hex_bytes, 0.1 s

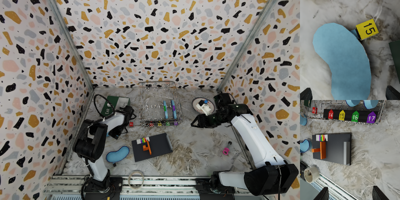R 267 642 366, -54 82 19, 84 49 24, 55. L -222 821 422, -45 87 17, 32 -2 95, 90. Camera 870, 1 77 64, 100 -2 0

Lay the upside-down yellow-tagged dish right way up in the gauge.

86075C85096075294B9317E57B784184C80680504F
